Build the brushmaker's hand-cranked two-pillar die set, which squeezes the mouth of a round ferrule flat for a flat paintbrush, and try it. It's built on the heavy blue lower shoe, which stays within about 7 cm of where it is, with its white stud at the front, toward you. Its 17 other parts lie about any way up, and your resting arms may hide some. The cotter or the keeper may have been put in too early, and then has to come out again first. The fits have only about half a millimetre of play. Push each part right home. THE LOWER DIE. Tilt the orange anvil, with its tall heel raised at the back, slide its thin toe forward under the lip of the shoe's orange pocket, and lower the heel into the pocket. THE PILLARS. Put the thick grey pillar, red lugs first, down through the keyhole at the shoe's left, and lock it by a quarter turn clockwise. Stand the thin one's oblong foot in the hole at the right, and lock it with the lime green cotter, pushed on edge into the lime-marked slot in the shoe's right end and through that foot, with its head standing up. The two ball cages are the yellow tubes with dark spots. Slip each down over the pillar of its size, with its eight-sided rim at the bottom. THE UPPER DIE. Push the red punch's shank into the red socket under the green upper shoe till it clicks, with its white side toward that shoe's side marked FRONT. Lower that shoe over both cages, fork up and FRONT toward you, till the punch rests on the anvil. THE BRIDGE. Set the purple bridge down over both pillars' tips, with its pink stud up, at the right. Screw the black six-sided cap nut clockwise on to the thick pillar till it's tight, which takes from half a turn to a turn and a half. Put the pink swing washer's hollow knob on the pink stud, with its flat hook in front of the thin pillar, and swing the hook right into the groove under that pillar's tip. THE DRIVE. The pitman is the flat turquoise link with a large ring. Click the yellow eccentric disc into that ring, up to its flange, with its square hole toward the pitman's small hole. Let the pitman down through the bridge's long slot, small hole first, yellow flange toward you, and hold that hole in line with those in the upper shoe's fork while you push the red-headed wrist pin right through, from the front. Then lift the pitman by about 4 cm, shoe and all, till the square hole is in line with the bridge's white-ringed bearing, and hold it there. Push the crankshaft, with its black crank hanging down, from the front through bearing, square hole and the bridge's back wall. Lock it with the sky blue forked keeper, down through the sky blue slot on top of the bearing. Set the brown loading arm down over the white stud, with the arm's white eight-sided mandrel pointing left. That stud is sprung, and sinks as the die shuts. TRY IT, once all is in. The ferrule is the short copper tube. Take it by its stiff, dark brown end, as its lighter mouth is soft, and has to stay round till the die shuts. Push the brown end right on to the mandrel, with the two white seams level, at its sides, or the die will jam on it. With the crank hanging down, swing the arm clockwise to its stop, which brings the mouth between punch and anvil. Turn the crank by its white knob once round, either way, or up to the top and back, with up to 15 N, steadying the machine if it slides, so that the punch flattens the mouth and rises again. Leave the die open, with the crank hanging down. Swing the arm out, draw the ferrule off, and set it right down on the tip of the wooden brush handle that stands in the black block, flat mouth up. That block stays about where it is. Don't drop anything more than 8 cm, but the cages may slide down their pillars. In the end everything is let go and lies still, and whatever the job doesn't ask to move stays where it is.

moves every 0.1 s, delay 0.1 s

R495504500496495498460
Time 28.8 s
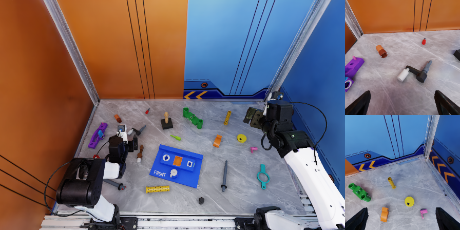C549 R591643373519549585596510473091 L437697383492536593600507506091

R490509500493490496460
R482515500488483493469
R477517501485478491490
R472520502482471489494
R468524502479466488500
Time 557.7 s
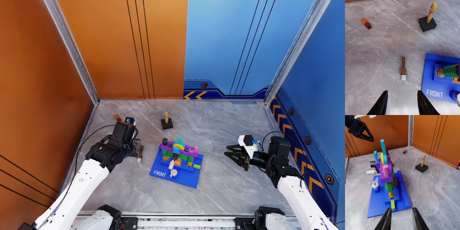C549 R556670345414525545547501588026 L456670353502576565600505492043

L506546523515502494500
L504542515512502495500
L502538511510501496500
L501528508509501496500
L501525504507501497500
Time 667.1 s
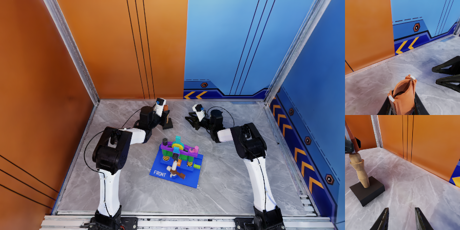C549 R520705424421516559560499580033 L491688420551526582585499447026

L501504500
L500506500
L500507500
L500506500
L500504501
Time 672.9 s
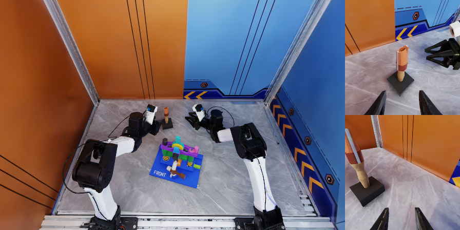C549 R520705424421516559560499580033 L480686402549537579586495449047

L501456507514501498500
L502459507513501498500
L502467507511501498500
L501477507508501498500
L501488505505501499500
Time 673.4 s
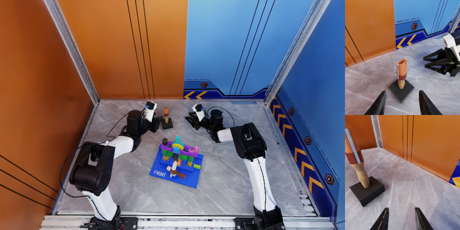C549 R520705424421516559560499580033 L480678403550529581585498448047

L500495502
hold
hold
hold
hold
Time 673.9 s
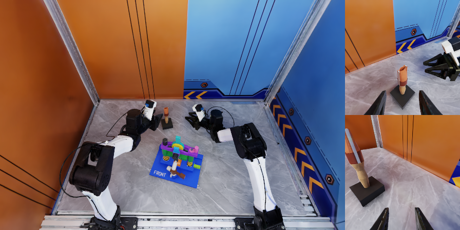C549 R520705424421516559560499580033 L480675404551526582585500447047

hold
L500502500
L500502500
L500502500
L500502500
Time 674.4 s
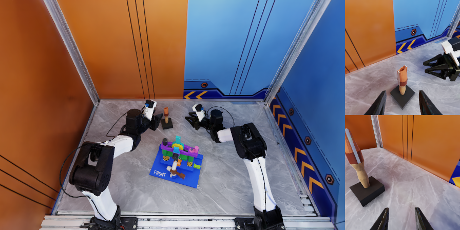C549 R520705424421516559560499580033 L480675404551525582585500447047

L500502500
L500502500
L500502500
L500503500
L500503500
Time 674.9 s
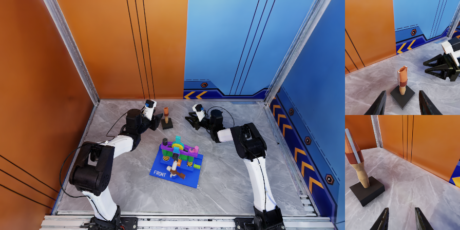C549 R520705424421516559560499580033 L480675404551525582585500447047

L500503500
L500503500
L500502500
L500503500
L500503500
L500502500
L500502500
done
